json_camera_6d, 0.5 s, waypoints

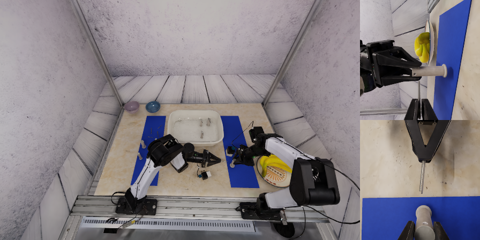R 304 224 830, -46 55 70, 7 -76 65, 19. L 213 226 842, 99 11 -10, 0 66 75, 3. Camera 862, -4 -65 -76
{"right": {"position": [0.304, 0.224, 0.830], "rotation": [-0.883, -0.351, -0.311, 0.073, -0.758, 0.648], "gripper": 0.019}, "left": {"position": [0.213, 0.226, 0.842], "rotation": [-0.146, 0.746, -0.650, 0.005, 0.657, 0.754], "gripper": 0.003}}

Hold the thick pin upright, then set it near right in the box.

{"right": {"position": [0.306, 0.239, 0.841], "rotation": [-0.885, -0.354, -0.303, 0.074, -0.749, 0.658], "gripper": 0.008}, "left": {"position": [0.227, 0.226, 0.847], "rotation": [-0.129, 0.744, -0.656, 0.000, 0.661, 0.750], "gripper": 0.000}}
